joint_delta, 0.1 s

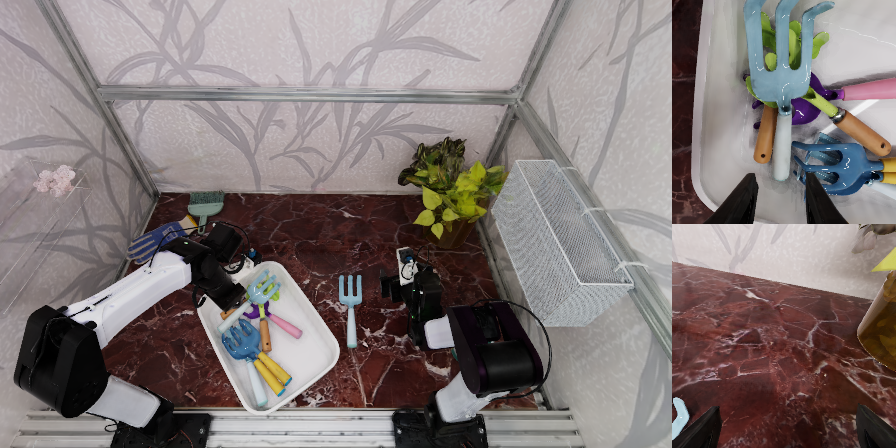R joints 7 91 19 51 -2 -8, 377 -252 82, 92 16 -36, 21 -97 11, 94. L joints -24 86 65 -59 1 16, 270 181 111, 15 -8 -98, -65 -76 -4, 35. Camera -135 -66 884, 64 -1 -77, 0 -100 1

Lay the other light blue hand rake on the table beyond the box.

L497509496513498501501
